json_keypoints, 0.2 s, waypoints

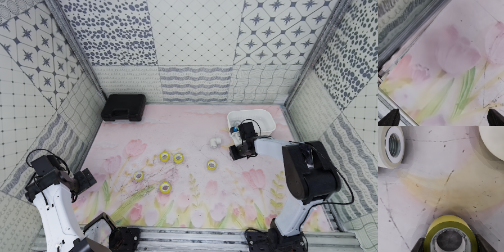R 380 -210 19, 39 14 -91, 35 -94 0, 45. L 146 443 132, 30 28 -91, 69 -73 0, 93. Camera -91 -11 805, 63 4 -77, 3 -100 -3
{"right": {"points": [333.8, -227.4, 128.6, 369.1, -180.0, 19.2, 391.7, -240.7, 19.4]}, "left": {"points": [109.7, 408.4, 241.1, 184.5, 401.5, 131.8, 107.0, 483.7, 131.9]}}

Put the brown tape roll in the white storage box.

{"right": {"points": [335.6, -229.7, 168.7, 373.3, -190.2, 59.1, 390.0, -235.4, 59.2]}, "left": {"points": [109.8, 408.5, 241.1, 184.5, 401.4, 131.8, 107.1, 483.7, 131.9]}}
